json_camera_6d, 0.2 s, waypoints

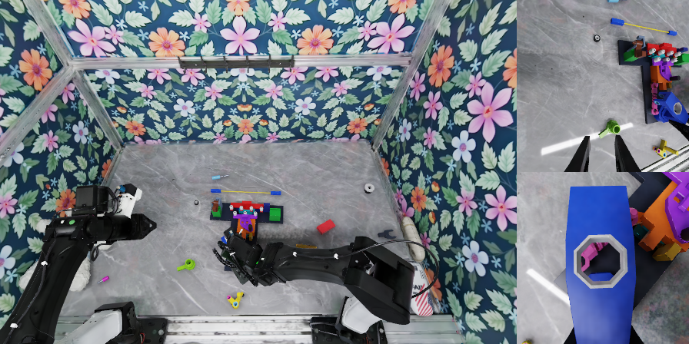R -46 278 837, -28 24 93, 78 -51 36, 26. L -316 157 782, 39 14 91, 92 -13 -38, 24. Camera 883, -1 -62 -78
{"right": {"position": [-0.046, 0.278, 0.837], "rotation": [-0.557, -0.829, 0.045, 0.782, -0.506, 0.364], "gripper": 0.026}, "left": {"position": [-0.316, 0.157, 0.782], "rotation": [-0.069, -0.981, 0.180, 0.917, -0.133, -0.376], "gripper": 0.024}}

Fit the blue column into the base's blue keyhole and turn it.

{"right": {"position": [-0.047, 0.279, 0.840], "rotation": [-0.372, -0.922, 0.109, 0.910, -0.339, 0.241], "gripper": 0.015}, "left": {"position": [-0.317, 0.157, 0.782], "rotation": [-0.068, -0.981, 0.180, 0.918, -0.133, -0.374], "gripper": 0.024}}
